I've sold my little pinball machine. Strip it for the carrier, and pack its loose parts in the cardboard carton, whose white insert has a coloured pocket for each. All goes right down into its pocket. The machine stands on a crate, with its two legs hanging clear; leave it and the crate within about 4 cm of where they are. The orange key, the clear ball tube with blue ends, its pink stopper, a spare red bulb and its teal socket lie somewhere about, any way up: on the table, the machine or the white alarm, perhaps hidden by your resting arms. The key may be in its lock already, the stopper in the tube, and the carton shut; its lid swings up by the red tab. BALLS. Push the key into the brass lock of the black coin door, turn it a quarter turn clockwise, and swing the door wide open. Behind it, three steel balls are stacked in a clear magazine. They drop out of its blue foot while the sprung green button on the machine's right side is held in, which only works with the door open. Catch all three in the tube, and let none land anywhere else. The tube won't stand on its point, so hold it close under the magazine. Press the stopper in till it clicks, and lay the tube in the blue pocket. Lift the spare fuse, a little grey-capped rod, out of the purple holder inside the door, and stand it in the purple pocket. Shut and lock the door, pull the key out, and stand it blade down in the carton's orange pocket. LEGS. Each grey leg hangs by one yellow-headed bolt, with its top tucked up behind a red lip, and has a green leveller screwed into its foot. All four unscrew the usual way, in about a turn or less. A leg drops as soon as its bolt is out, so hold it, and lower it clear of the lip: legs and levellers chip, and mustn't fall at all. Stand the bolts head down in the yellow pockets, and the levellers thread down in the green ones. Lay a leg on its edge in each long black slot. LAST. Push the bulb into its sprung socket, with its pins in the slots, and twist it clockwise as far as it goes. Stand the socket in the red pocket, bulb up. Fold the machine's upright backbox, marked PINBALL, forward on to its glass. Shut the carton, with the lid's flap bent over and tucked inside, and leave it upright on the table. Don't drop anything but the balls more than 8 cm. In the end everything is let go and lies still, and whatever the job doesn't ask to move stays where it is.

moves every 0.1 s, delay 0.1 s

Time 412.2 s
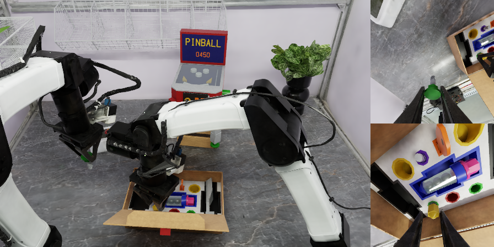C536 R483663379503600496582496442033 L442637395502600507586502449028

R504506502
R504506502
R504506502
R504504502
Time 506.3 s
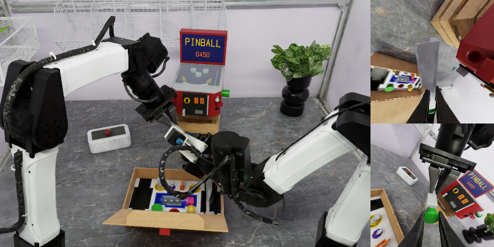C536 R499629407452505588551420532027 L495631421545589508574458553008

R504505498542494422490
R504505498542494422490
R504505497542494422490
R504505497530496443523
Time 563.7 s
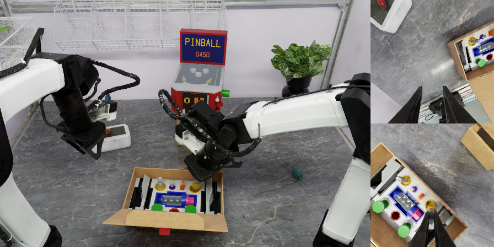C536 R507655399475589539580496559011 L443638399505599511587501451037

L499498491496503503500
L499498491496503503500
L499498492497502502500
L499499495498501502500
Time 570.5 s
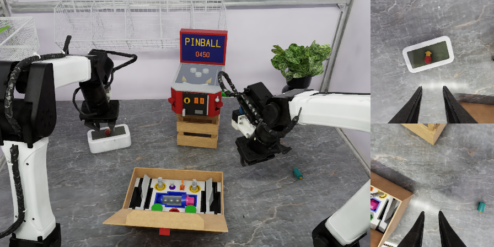C536 R544653408490593536594497533028 L442651443497596528600501507037

R530504501500501499500 L490502522505490500500
R531504503500501500500 L490499512504494501500
R538506505500503500500 L490497508503496501500
R530504504 L490498508503497501500
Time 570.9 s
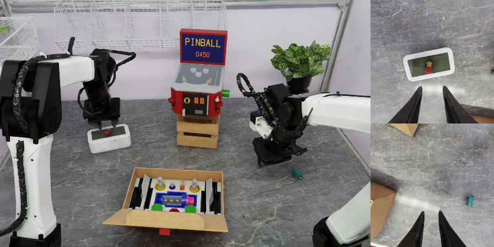C536 R557656410494594534596496527028 L442653448496595530599500515037

R528505504502500500506 L491498507503497501500
R529507506502500500506 L491498507503497501500
R535509508501501500500 L492498506502498502500
R528508507 L495499504
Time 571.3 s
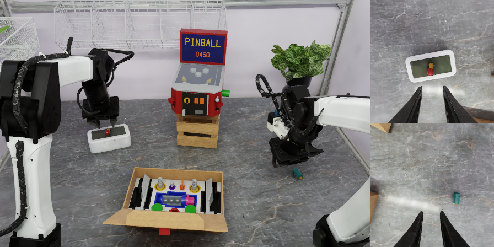C536 R568658412497594534598496520033 L441652449495595531599500517037

R522508505500499500500 L498500502
R517507504
R517507503500499500500 L500502500
R514506503 L500502499
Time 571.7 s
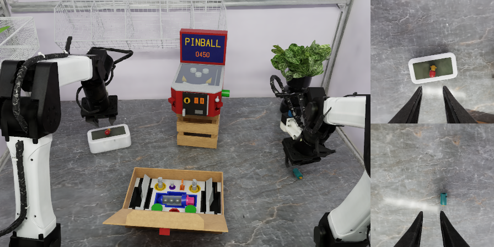C536 R577661414498594534598496517033 L440652450493594532598501517037

R511505502500499500500
R508504501
R507502501
R507502501
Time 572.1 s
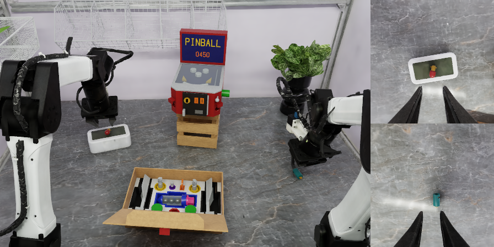C536 R581662415499594534599495516033 L440652450493594532598501517037

R507502501500499501500
R507502501
R504501501
R501499501
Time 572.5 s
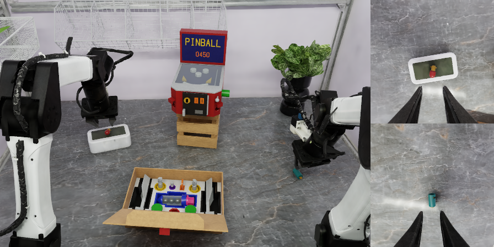C536 R585664416499594533599496515033 L440652450493594532598501517037

R499498501
R498498501
R499498501
R499498500
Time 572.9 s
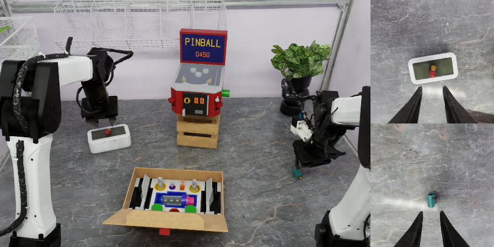C536 R584664416499594533599496516033 L440652450493594532598501517037

R499498500
hold
hold
hold
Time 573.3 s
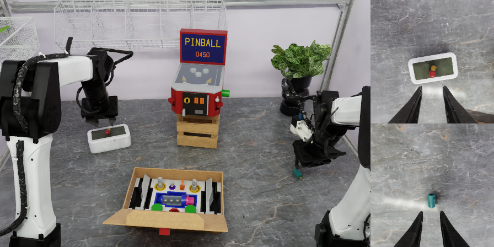C536 R584664416498594533599496516033 L440652450493594532598501517037

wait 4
R500508501501500499500 L500508503500507500500
R500516502 L499515506500513500500
R500518502 L500516507500513499500
R499519501500499499500 L501520507500512499500
R499517502 L504521507500510499500
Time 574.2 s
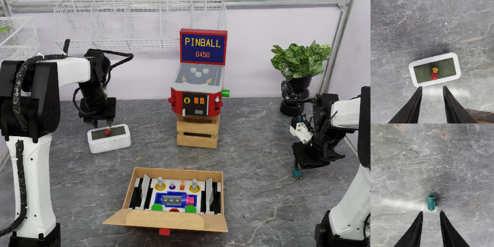C536 R584666416498594535599496516033 L438654451495594533600502509037

R499515501 L505519506500509499500
R498515501 L504518506500506498500
R498516500 L503517505500504498500
R498516499 L503516504
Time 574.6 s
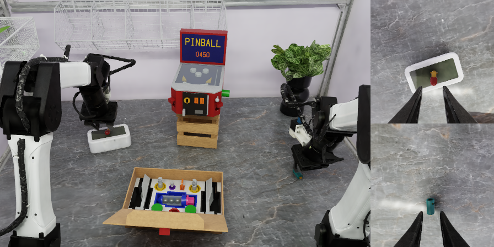C536 R584668418498593536599495516033 L438658452497594533600503502037

R498516499 L503516503
R498516499 L503517503
R498516499 L503517503
R498514498 L503514502
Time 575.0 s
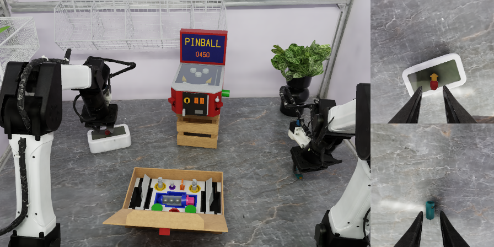C536 R584671418498593536599495516033 L438660453497594533600503501037

R498512498 L503511502
R498510497 L503509501
R497510496 L503508501
R497510496 L503508501
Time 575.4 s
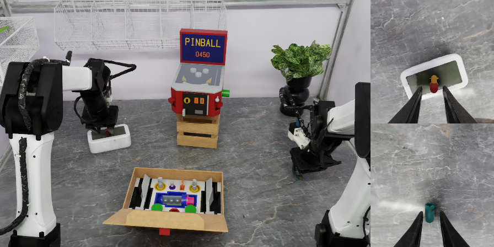C536 R585671419498593537599495516033 L438661454497594533600503500037

R497510496 L503508500
R499508496 L502508500
R500504498 L501505499
R501501499 L501502500
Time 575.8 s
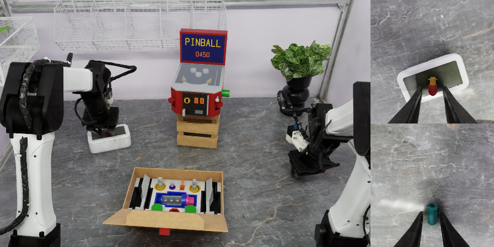C536 R584674417498594535598496518033 L439663453499595533600501500037

hold
hold
hold
hold
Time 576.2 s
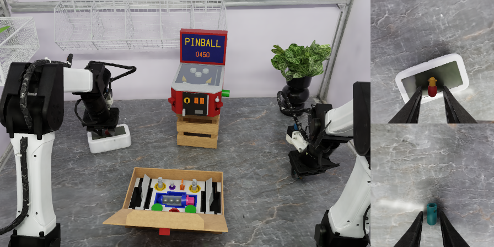C536 R584674418499594535598495517033 L439664454499594533600501500037

hold
R500500500500500500476 L500499500500500500472
R500500500500500500476 L500499500500500500472
R500500500500499500487 L500499500500500500486
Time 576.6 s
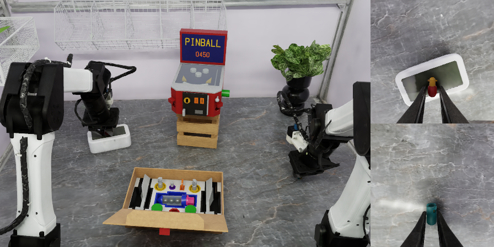C536 R584674418499594535598495517019 L439664454499594533600501500019

R500500500500499500493 L500499500500500500495
R500500500500499500493 L500499500500500500495
R500500500500500500493 L500499500500500500495
L500500500500500500504
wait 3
R500485499 L500484500
R500469499 L500469499
R494458496504495500490 L510459490498500495500
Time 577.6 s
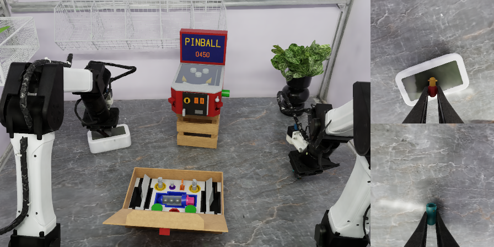C536 R584673417499594534598495517016 L439663453499595532600501500014

R489451497511491500490 L520453481497501491500
R483460493514487500490 L528459469494501486500
R479471490514485500490 L534461463493501483500
R480484489511486500490 L533466466494501483500
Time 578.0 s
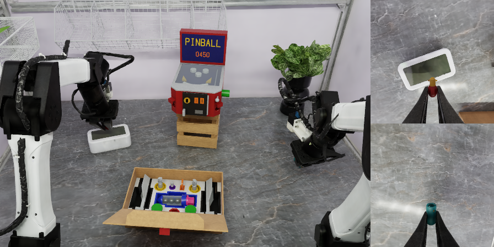C536 R581661416497590544597492523016 L442655449506596527600493500014

R481487490511485500490 L536470465493501482500
R481483494514485500490 L537473463492501481500
R482481497515486501490 L534477464492501482500
R480479498517485501490 L535477461491501481500
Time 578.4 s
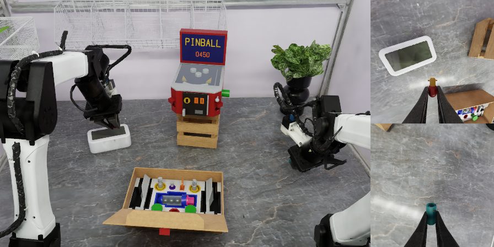C536 R576658412492586551593488535016 L451648441522595521597478500014

R480479498517485501490 L536476459491501481500
R481481498516486501490 L533477462492501482500
R480479497517485501490 L535475461491501481500
R479479497517484500490 L536474460491501480500
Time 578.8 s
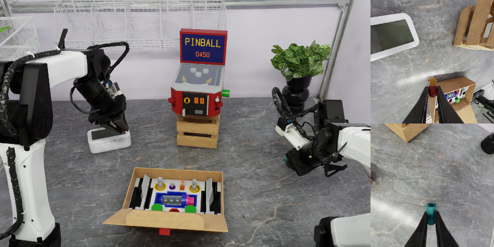C536 R571654409485578560588483545016 L459643432537592514593462503014

R480480497516485500490 L534476463491501482500
R479479497516485501490 L535475461491501481500
R479479496517485501490 L536474460491501480500
R480480496516486501490 L532476462491501482500
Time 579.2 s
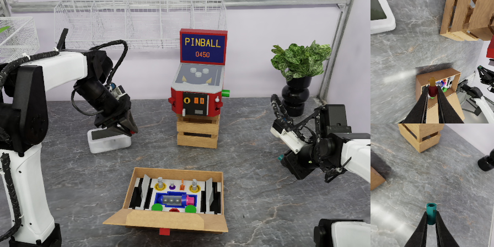C536 R566650407475569568580475554016 L469638421553585505584447507014

R480479496517485501490 L534473463492501481500
R479479496517484501490 L535472463492501480500
R480481496516485501490 L532475465492501481500
R479479495516484501490 L533473465492501480500
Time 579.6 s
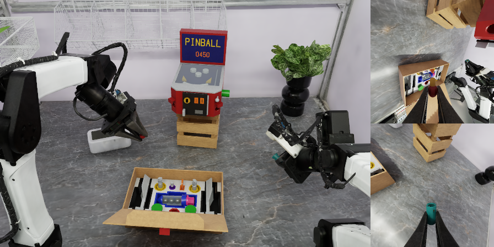C536 R561646405466560572573468561016 L478634411565576498575435512014

R478477494517484500490 L535471466492501479500
R480478494517485501490 L532473468493501480500
R479478493518485501490 L533471467493501479500
R479478493518485501490 L534470467493501478500
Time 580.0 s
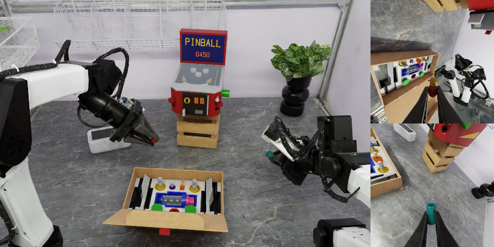C536 R556642402458551575565460564016 L485630403575566493566427517014

R480478494517486501490 L531471469493501480500
R480476493518485501490 L532469469493501479500
R480476493518485501490 L533468469493501478500
R481476492517485501490 L530470471493501479500
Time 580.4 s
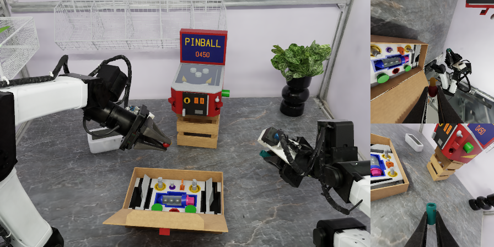C536 R551639400448542575557452566016 L493626394585552489553419524014

R479475492518485501490 L531467470493502479500
R479475491519484501490 L532464472494501478500
R480477491518485501490 L529466473495502479500
R481476491519485501490 L529464472494501478500
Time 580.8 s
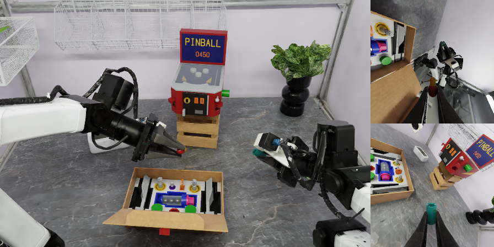C536 R545635397438532572548443567016 L502622384592537485540414532014

R480474490520485501490 L530461472494501477490
R481475490519486501490 L528462474496501478504
R480473488520485501490 L533465487497499479500
R479472488522483501490 L539469501498497479500
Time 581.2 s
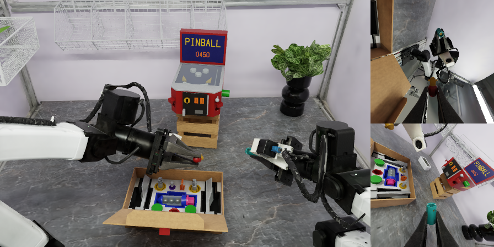C536 R540631395429523566539434565016 L510618374596521480527412540014

R483476490518486501490 L531475506499497483500
R482475489519485501490 L518481505501497488500
R480475487520484501490 L505477502503497490500
R483479489517487501490 L502479500505498492500
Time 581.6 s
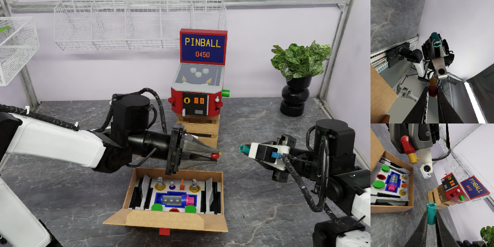C536 R535626391420514559530425559016 L519616376598510481518412544014

R484479489517487501490 L501484498504499494500
R485479491517488501490 L501487498503499496500
R485480490516488501490 L500490497502500497500
R489483492513491501490 L500492497502500498500
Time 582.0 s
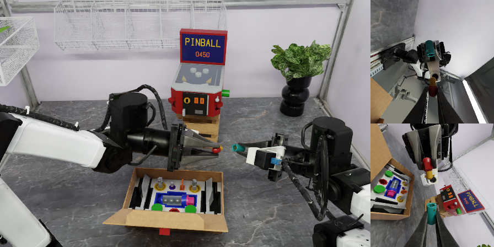C536 R530623389414508550523418552016 L519613376598507482514410542014

R491482492513492502490 L499494498
R492483493512492502490 L500497499
R491484493511492502490 L500500500500500500490
R491485493511492501490 L500501500500500500504
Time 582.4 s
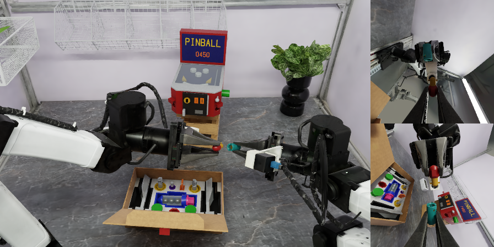C536 R527620387410504543519414547016 L519611375598505482512410541014

R491484493511493502490
R492483493511493502490
R494483494510494502490
R497485496508496502490
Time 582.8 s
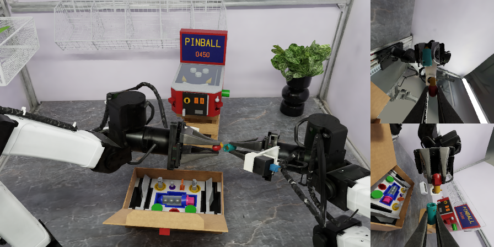C536 R524619385407502538516411543016 L519611375598505482512409541014

R498486497507497502490
R499486497506498502490
R499487498505499502490
R499488498505499502490 L500501500500500500490
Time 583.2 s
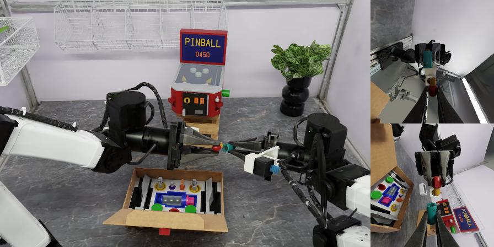C536 R524619385407501536515410541016 L519611375598505482512409541014

R499488498504499502490
R500490498504499501490 L500501500500500500504
R500491499
R500494499
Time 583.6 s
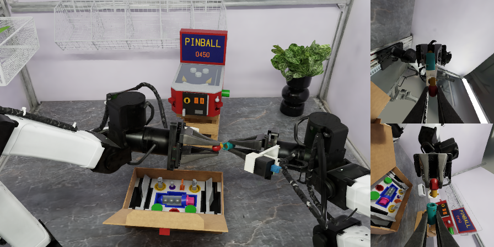C536 R524616384406498535516409538016 L519611375598505482512409541015

R500498500 L500501500500500500490
hold
L500501500500500500504
hold
